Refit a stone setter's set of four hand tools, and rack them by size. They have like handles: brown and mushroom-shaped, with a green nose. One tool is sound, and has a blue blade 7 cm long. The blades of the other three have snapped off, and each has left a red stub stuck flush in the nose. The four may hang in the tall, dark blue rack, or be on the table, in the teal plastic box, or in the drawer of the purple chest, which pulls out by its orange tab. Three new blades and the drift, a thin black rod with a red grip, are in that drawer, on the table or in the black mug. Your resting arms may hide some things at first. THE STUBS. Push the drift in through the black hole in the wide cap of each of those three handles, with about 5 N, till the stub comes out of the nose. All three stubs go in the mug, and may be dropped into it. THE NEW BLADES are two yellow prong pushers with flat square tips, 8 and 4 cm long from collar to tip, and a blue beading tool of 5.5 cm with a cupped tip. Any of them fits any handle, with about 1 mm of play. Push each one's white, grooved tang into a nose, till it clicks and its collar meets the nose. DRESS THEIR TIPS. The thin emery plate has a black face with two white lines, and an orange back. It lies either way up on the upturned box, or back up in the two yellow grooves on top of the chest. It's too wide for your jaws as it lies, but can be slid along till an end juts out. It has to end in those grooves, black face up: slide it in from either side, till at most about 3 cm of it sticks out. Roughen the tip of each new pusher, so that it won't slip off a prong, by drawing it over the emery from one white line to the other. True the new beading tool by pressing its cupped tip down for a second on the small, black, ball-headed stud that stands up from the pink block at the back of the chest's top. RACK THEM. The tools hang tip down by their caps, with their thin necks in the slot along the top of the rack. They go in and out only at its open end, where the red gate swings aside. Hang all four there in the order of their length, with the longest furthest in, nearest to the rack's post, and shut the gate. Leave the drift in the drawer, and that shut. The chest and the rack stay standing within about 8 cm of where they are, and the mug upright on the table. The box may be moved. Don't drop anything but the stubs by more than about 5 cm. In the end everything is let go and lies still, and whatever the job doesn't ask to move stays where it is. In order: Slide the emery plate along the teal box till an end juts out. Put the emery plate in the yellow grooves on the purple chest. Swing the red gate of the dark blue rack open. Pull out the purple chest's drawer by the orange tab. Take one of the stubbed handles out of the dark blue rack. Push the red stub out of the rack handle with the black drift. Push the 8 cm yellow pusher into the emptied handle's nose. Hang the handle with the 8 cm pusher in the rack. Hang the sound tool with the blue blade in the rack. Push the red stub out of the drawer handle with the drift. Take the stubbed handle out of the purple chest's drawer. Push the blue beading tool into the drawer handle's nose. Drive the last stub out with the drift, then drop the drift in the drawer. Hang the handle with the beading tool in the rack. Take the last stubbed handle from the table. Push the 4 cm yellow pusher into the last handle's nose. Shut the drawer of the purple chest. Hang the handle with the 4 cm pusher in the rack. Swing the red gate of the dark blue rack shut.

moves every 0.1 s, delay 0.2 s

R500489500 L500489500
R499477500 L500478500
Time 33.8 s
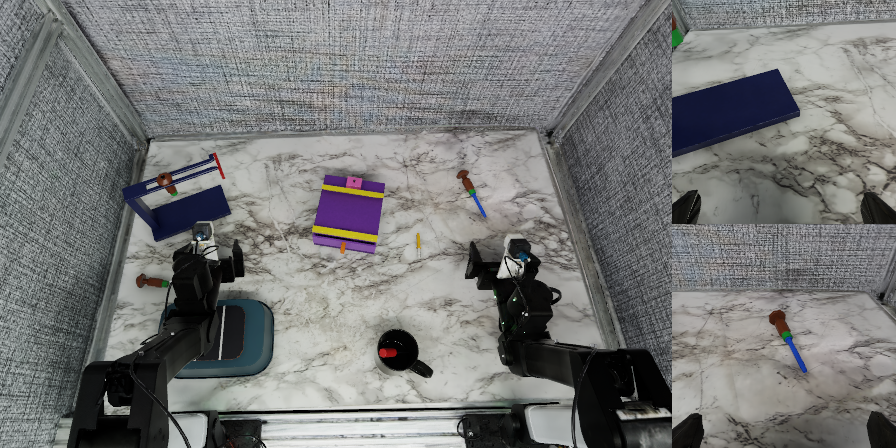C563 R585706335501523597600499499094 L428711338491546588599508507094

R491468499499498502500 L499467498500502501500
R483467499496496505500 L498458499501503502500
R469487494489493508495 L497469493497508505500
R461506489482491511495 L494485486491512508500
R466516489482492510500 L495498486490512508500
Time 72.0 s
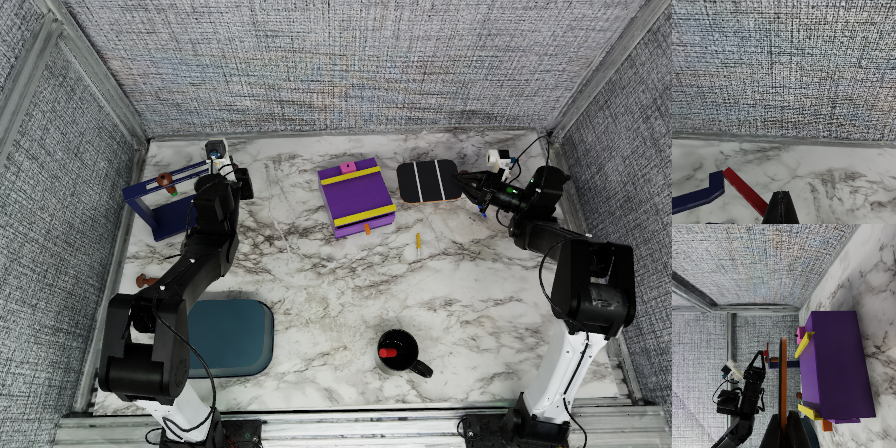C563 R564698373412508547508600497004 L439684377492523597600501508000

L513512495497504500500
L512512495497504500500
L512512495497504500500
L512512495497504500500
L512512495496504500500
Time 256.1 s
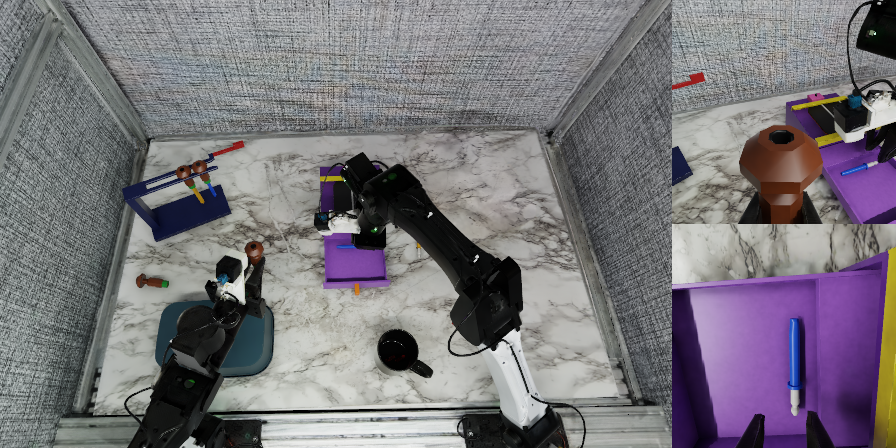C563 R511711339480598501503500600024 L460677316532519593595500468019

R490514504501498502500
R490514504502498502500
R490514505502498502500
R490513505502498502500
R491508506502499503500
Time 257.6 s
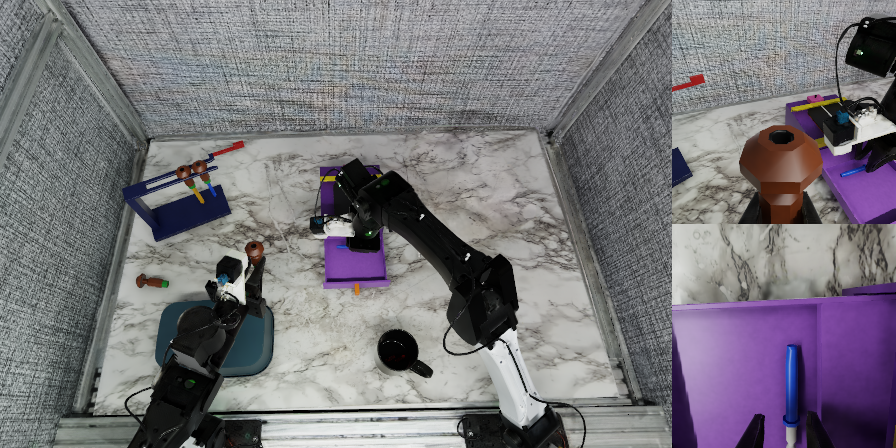C563 R507716340478598501502499600024 L460677316532518593595500468019

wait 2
R499504500
R499508500
R498510500
R499508500
R498507501
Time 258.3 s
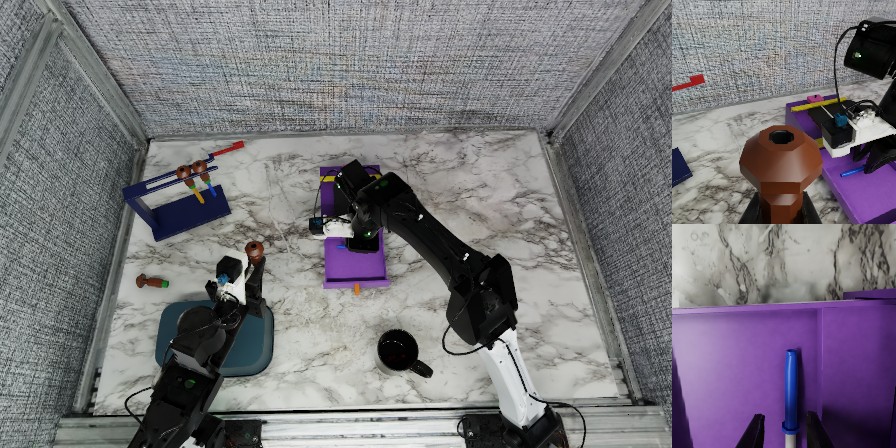C563 R507718339478598501501499600024 L460677316532518593595500468019

R498507502500501499500
R498508502
R498508502
R498503503
R499499503
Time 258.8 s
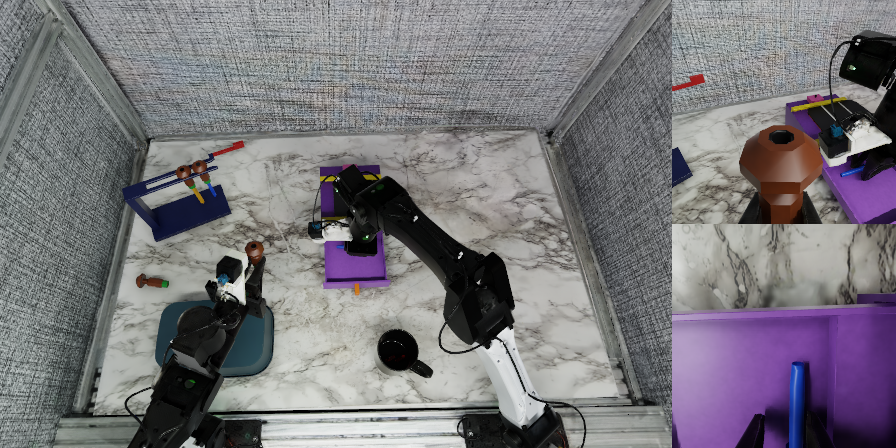C563 R506722339479598499501501600024 L460677316532518593595500468019

R500499503
R500499503
R500499503
R500498503
R500499503
R500499503
R500499503
R500499503
hold
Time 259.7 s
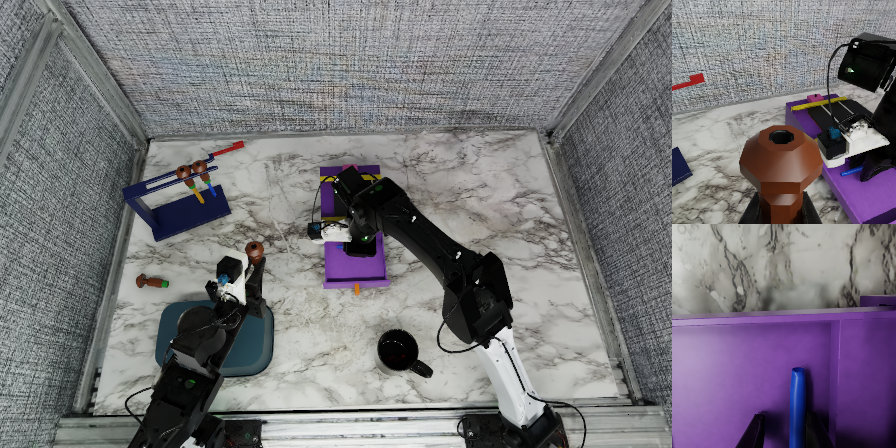C563 R506722339479598500501500600024 L460677316532518593595500468019

R502499499
R502499498
R502499498
R502499498500500500477
R501499498499500500477
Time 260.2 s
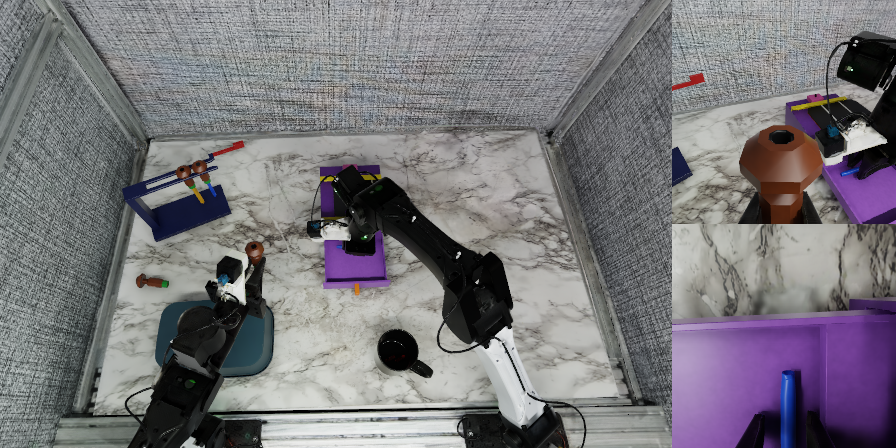C563 R506722340478598501502499600024 L460677316532518593595500468019

R501499498499500500492
R501499498500500500494
R501499499500500500493
R501499499500500500493
R501499498
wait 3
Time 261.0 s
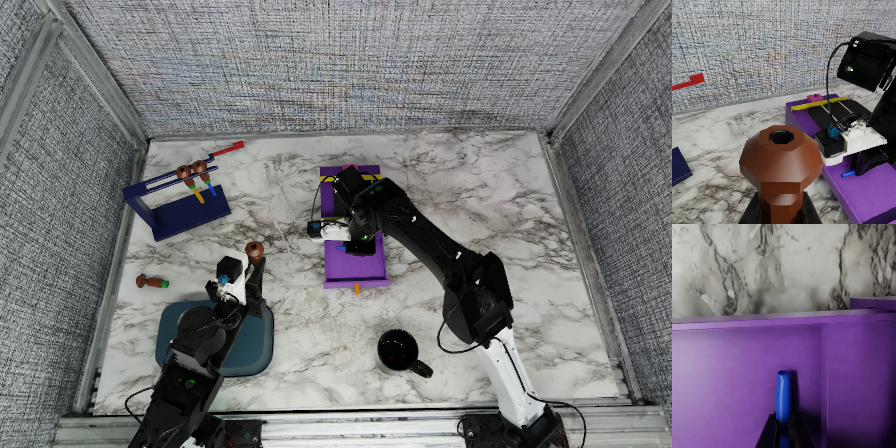C563 R506722340478598502502499600007 L460677316532518593595500468019

hold
L505496496503504506490
L510493492506508512490
L514491489508511518490
L516492489508512522490
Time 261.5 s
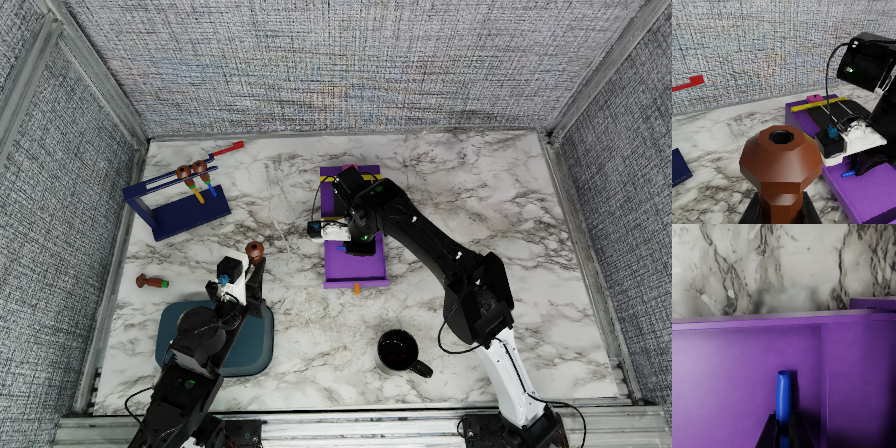C563 R506722340478598502502499600007 L461676315533516593594504466019

L518493489509513523490
L519492490510513524490
L521490491511513523490
L523489491512513523490
R502484500 L523491493512513521490
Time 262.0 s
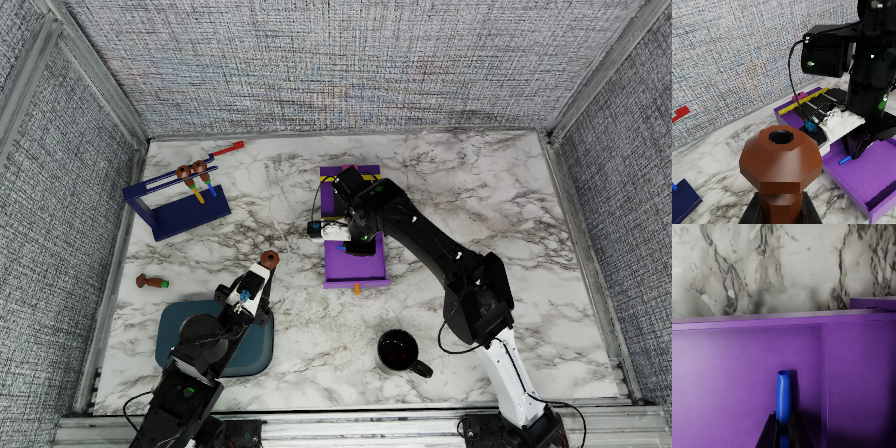C563 R506722340478598502502499600007 L467675311542517589584530454019

R504469500 L522494494512511520490
R503461502 L519494496511509516490
R503455500502504503494 L520493497511509515490
R508457493500508504493 L519492498512508513490
R512459486498510504493 L519492498512508513490
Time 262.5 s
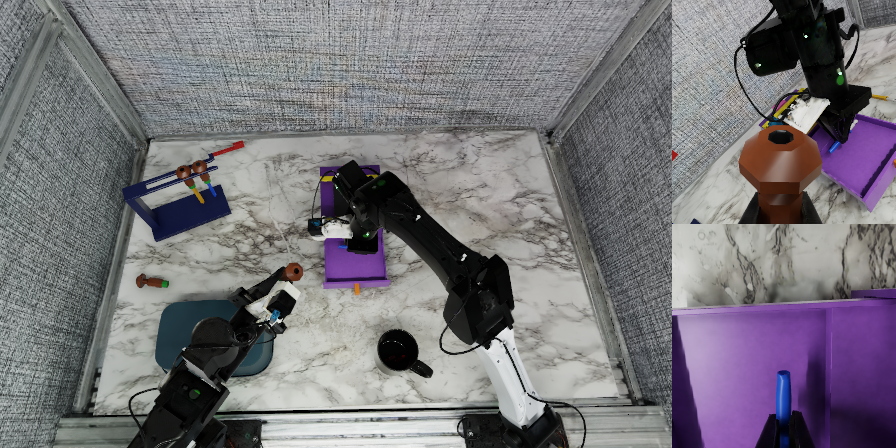C563 R506714339479598501502500600007 L476676308552518583566553447019

R511455483498513507493 L519491498513507512490
R509454480498515509493 L519493498514507512490
R507458480497516510493 L519493498514506511490
R504459480496518511493 L521496497515507513490
R502460479495520511493 L524500495515508514490
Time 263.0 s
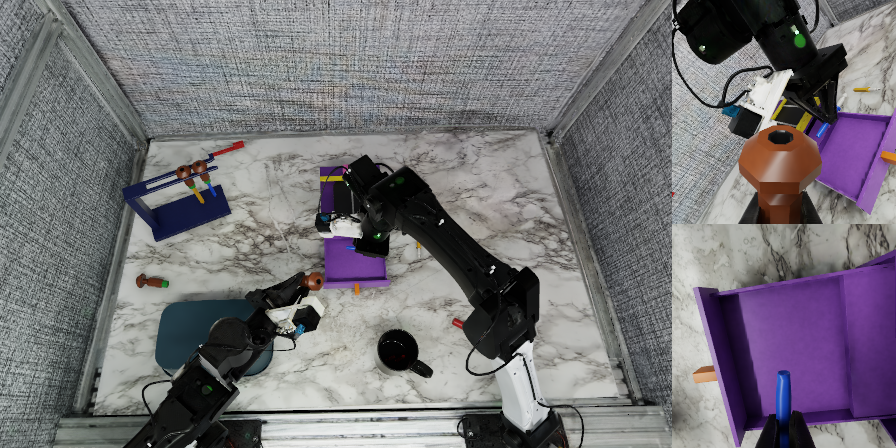C563 R512700329477597499516505599007 L485677306559518579550568447019

R500470486496517510493 L517500497513506512490
R497471485495518510493 L519503496514506512490
R494472484494520511494 L522505495515507513490
R493471481492522512493 L530511493517509515490
R492469480492523513493 L532512494518510516490
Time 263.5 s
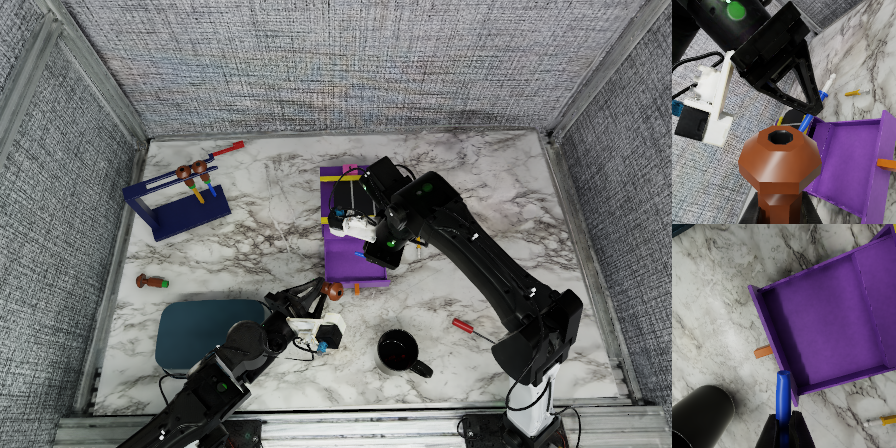C563 R515690320470595497537515592007 L494679303565517574531583453019

R488470481492523513493 L534512495520510515490
R486474482491523513493 L535510495522510514490
R481482488491522513493 L535509496522509512490
R479488494492520512493 L531506498520508509490
R478490500494517512493 L527501500518506506490
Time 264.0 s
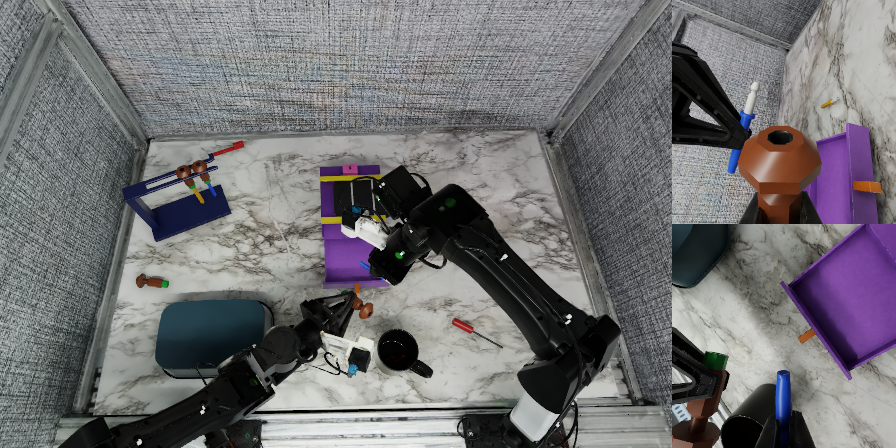C563 R515682309462592494559529575007 L508690299573521565504594466019

R480490505498512510493 L518493502514504502490
R481489507499509510493 L517489502513503500490
R481489507500508510494 L516488503511503500490
R482490507501507510494 L517492503510503501490
R483490506501506509494 L516494503508503501490
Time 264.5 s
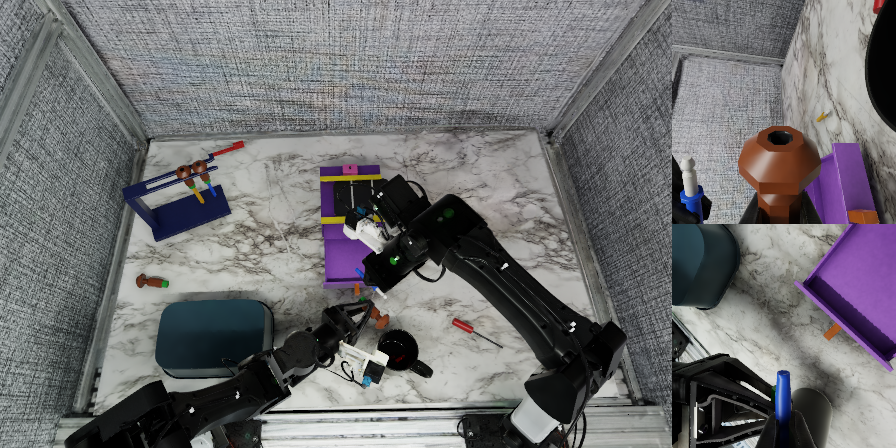C563 R512683307457590491570539560007 L515694297576518562493598480019

R483489507502505509494 L514494503507502501490
R484488508503504509493 L514495502507502500490
R485489507503504509494 L513495502506502500490
R485489507503504509494 L513497502506502501490
R485488508503503509493 L511495503505502500490
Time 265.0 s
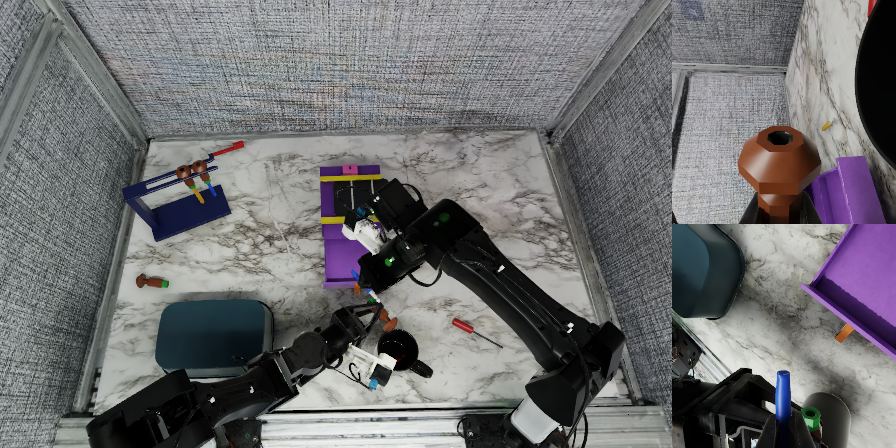C563 R510685306455589491573542553007 L519696297578517560489598486020

R486487509504502508493 L509493503504501499490
R487487509504500508494 L507493504503501499490
R488487509505500507493 L506493503
R489487509505499507494 L506494503
R489488509505499507493 L506494503
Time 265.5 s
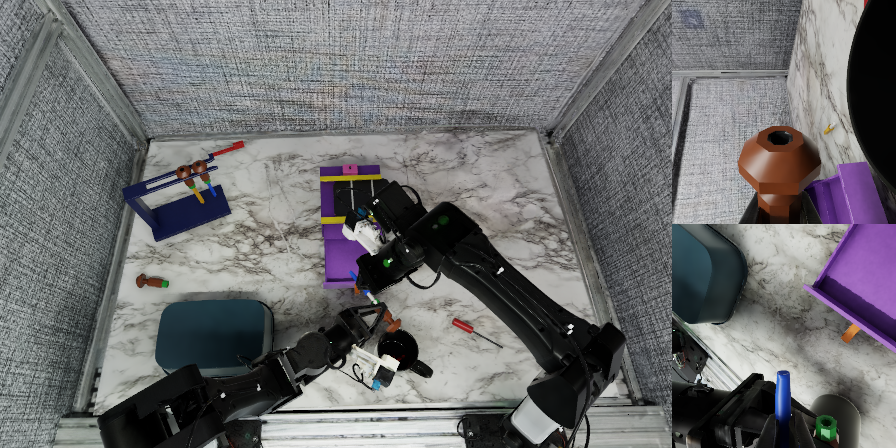C563 R509685305454588491574544550007 L520696297578517560487599490020

R490488509505499506494 L505496503
R492489507504499505493 L503498502
R495492506503500504493
R498496503
hold
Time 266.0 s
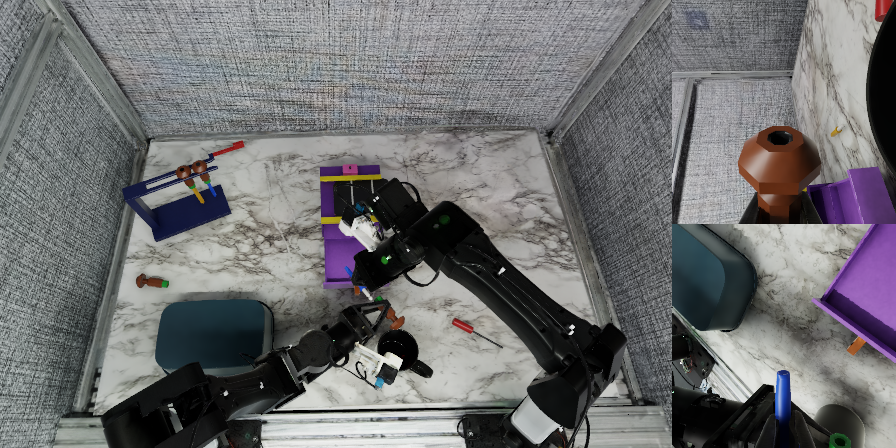C563 R506682307449586493572547552007 L522695298578515560488599491020

hold
hold
hold
hold
hold
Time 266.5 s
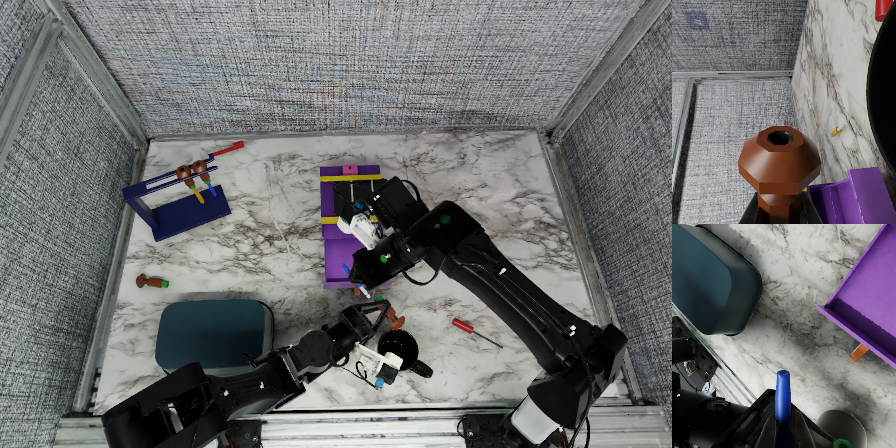C563 R506681307448585494571547553007 L522695298578515560488599491020

R501502499
R501502499
R501502499
R501502499
R501512507
R502522515
R500530521
R499534525
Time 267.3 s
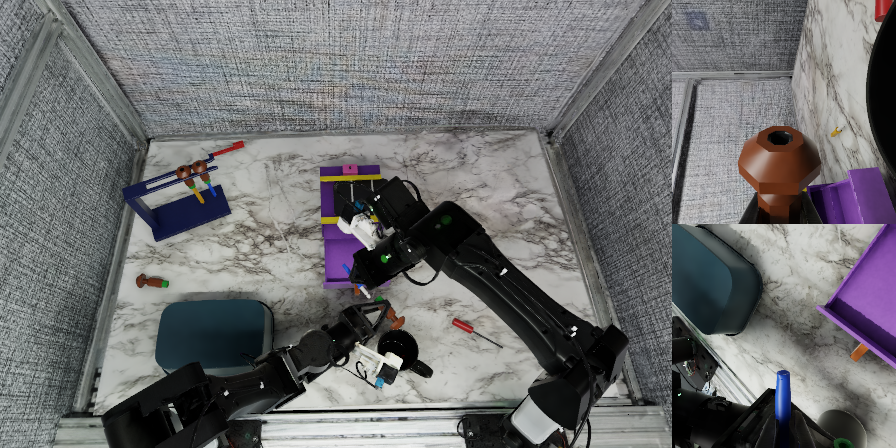C563 R506682308448585494571547553007 L522695298579515560488599491020

R497531520
R497530516
R497527514
R498527514
R499525512
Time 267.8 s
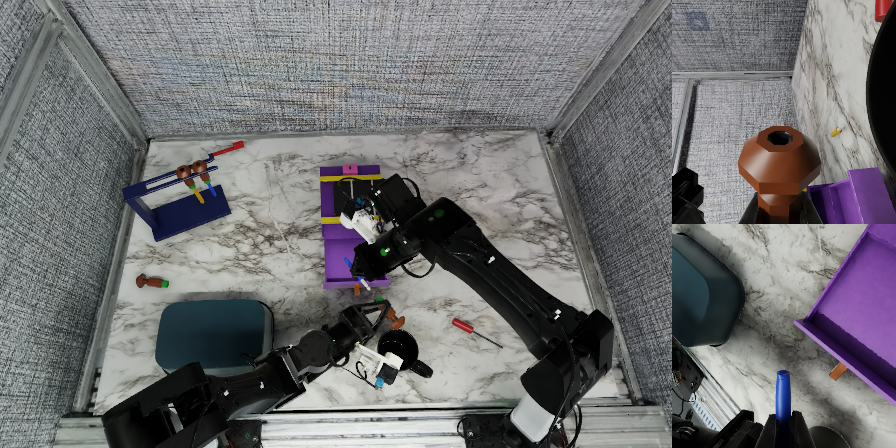C563 R507689314448585495571547552007 L522695298579515560488599491020

R501521505
R502516500
R504513497
R504508496
R505504496
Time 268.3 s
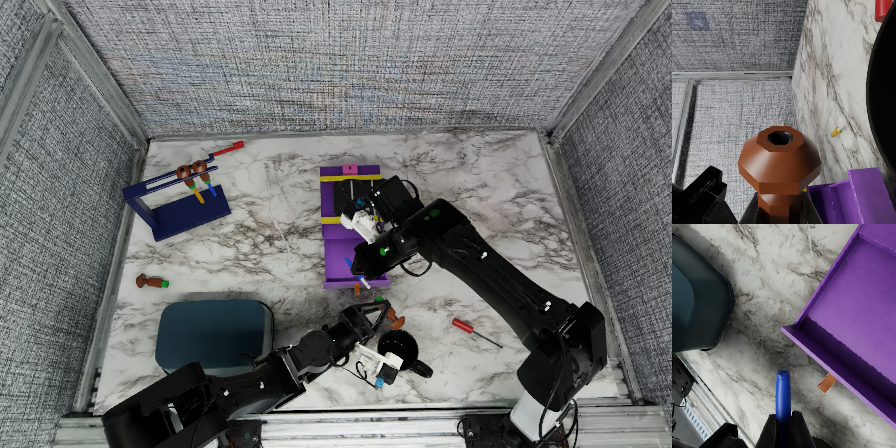C563 R507695315449586494572547552007 L522695298579515560488599491020

R505500495
R504497497
R502497500
R500499502
R500501502
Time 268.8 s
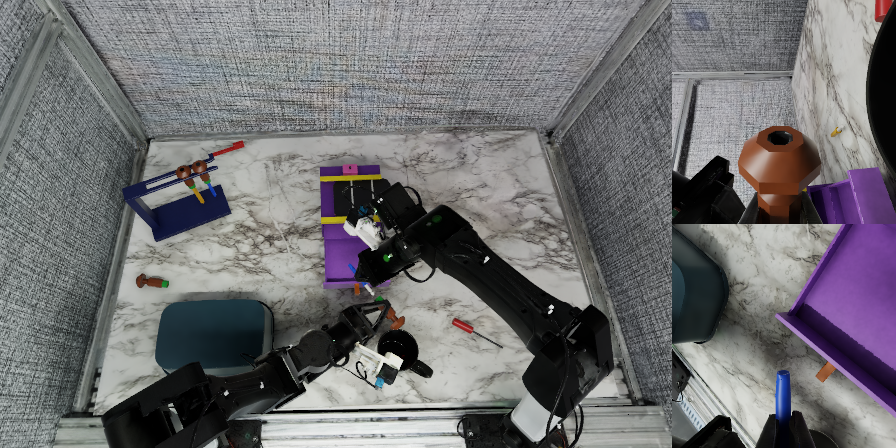C563 R509696313449586493572547552007 L522695298579515560488599491020

hold
hold
hold
hold
hold
hold
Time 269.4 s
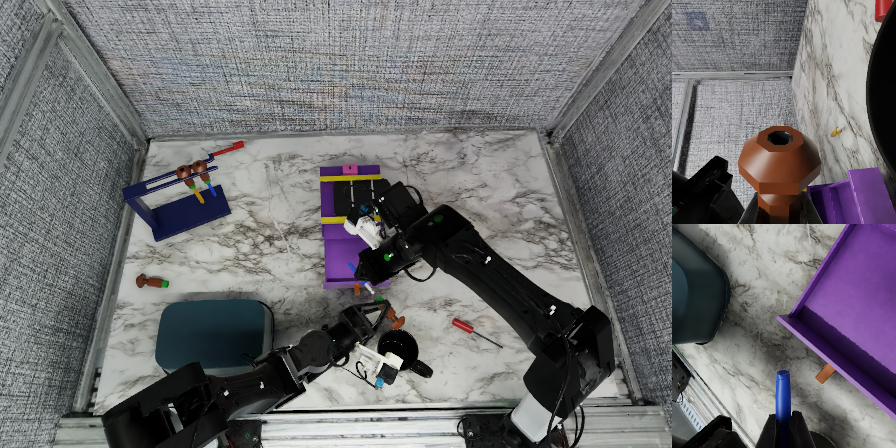C563 R509695313448585494571547553008 L522695298579515560488599491020

R502502497
R503503495
R505502493
R505497494
R503494496
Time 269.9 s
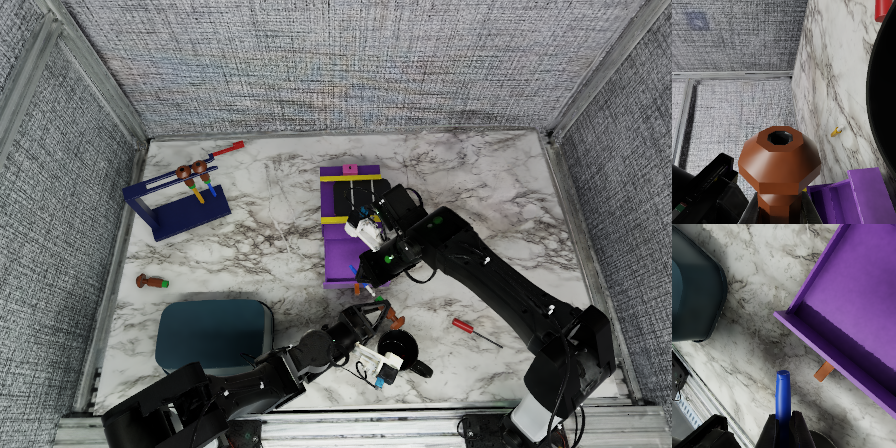C563 R510698312449586492571547552008 L522695298579515560488599491020

R503494496
R504496495
R504498495
R503498496
R502498496
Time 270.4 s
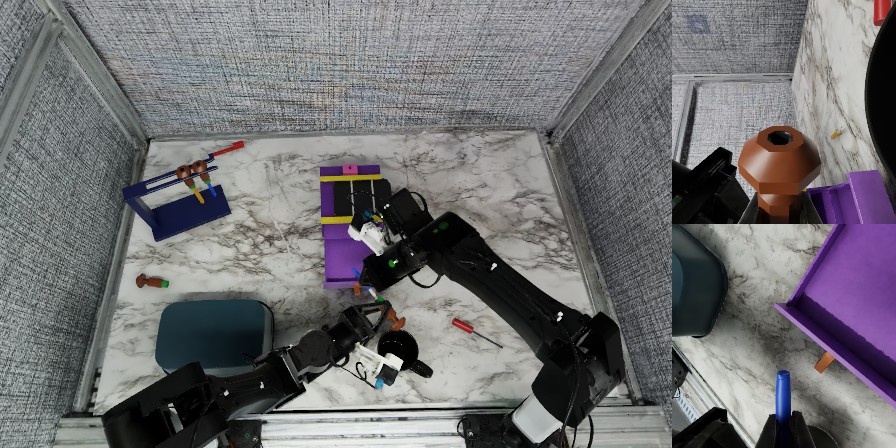C563 R511697311448585494571547553008 L522695297580515559488599491020

R502498496
R502499496
R502499496
R502499497
R501500498
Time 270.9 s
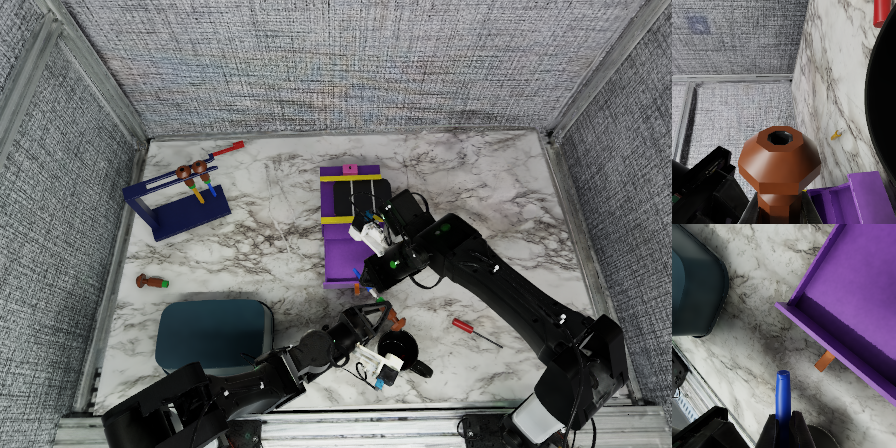C563 R512696310448585494571547553008 L522695297579515559488599491020

hold
hold
hold
R502501497
R504500495
R505500493
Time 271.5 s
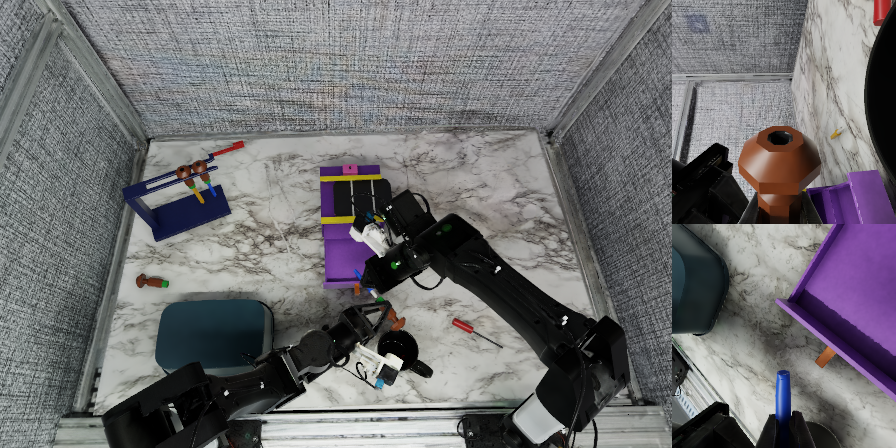C563 R512696310448585494571547553008 L522695298579515559488599491020

R506500492
R506501492499500499493 L497500503500498500490
R505502491497500498493 L494500507500496500490
R506504489496500497493 L491500510500495500490
R507505485494500497493 L489501513500493500490
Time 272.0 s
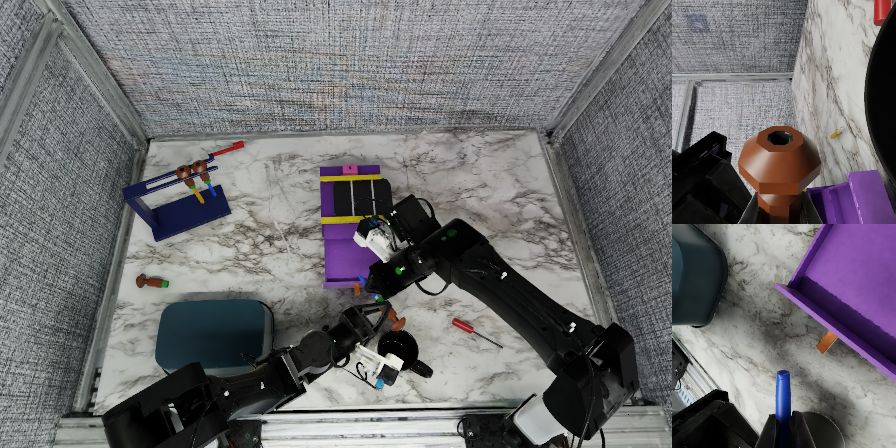C563 R514696307449586493571547552008 L522695297579515559488599491020

R509506483493500496493 L487501515500492500490
R510507481492499495493 L486501517500491500490
R510508481492499495493 L485501518500490501490
R511508480491500495493 L485501518500490501490
R510508482492500495493 L487501515500491501490
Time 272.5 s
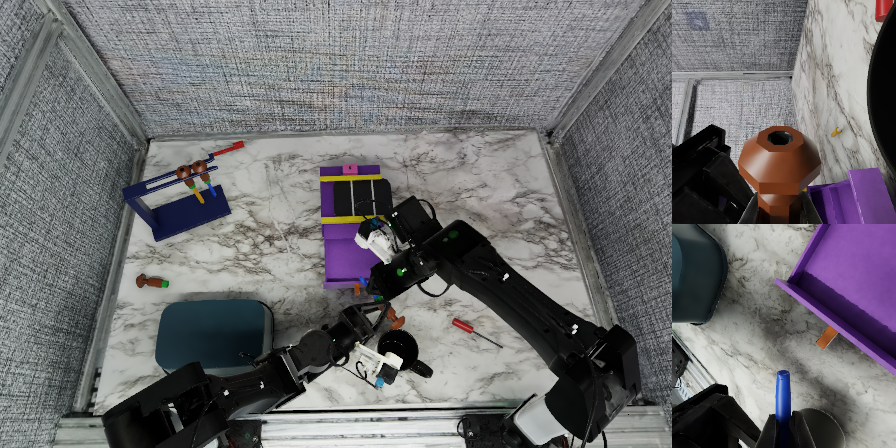C563 R514696306449586493571547552008 L522695298579515560488599491020

R510507484493500495493 L489501513500493500490
R508505487495500496493 L492501509500494500490
R507504490496500497493 L494500507500496500490
R507504491496500497493 L494500506500496500490
R506502494498501498493 L496500504500497500490
R505501496499501499494 L497500502500498500490
R503500498500501500494 L499500500500499500490
R501499501501501500494 L500500498500500500490
R501499501
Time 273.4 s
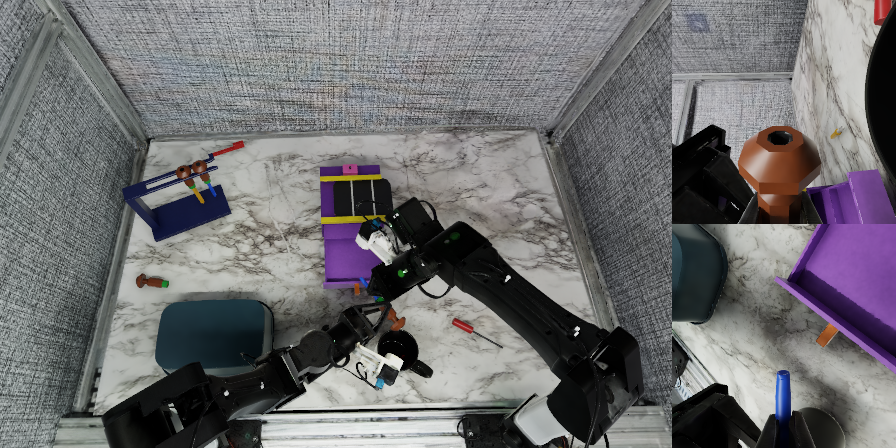C563 R515696306449586493571547552007 L522695297579515559488599491020

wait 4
R501500501501500500521
R500500501501500500521
R500500501501500500517
hold
R500502502 L501500498
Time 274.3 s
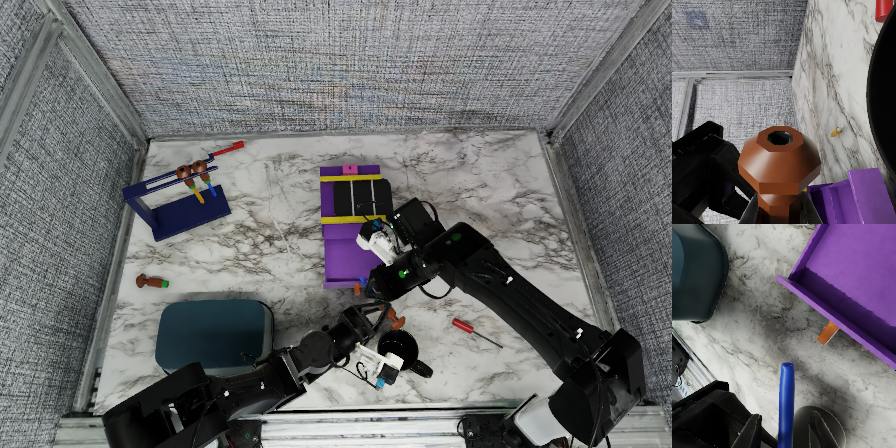C563 R515695305448585493571547552027 L522695298578515561488599491020

R500502502 L501500498
R500502501
R503496502
R506491502
R508486503
R508483503
R506481503
R505482502
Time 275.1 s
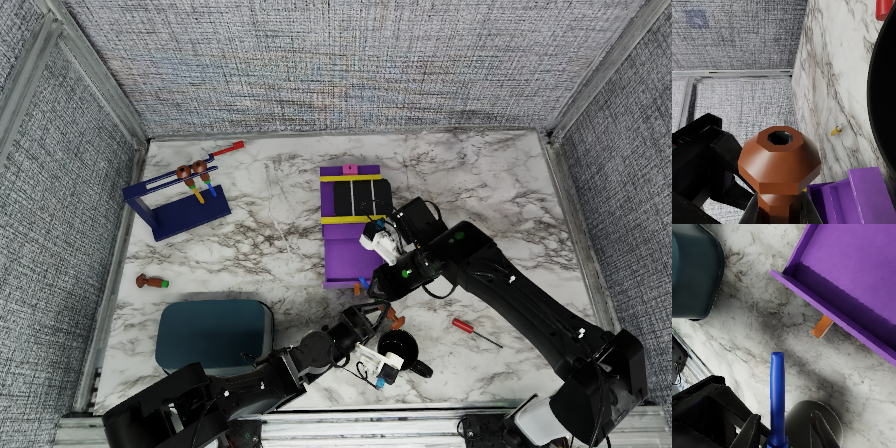C563 R517695305450586492572547551028 L522695298578515561488599491020

R504483502
R504484502
R503484502
R502487501
R500488501
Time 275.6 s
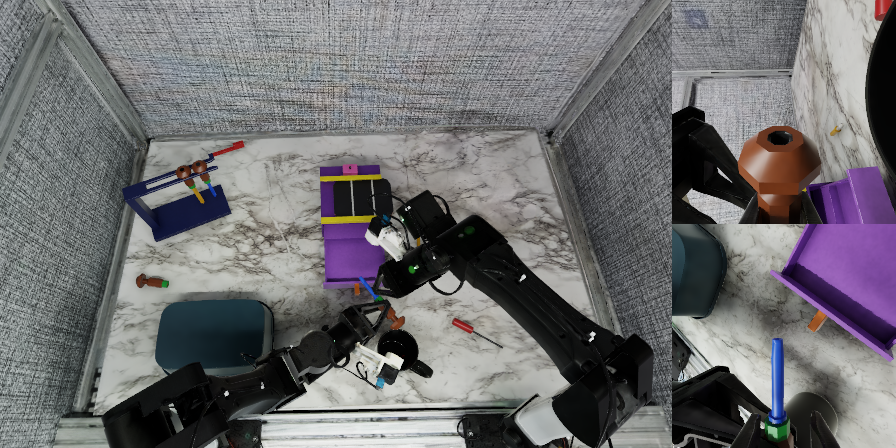C563 R520691306450586493572546551028 L522695298578515561488599491020

R499490501
R499490502
R498490503
R498490503502499502500
R498492502
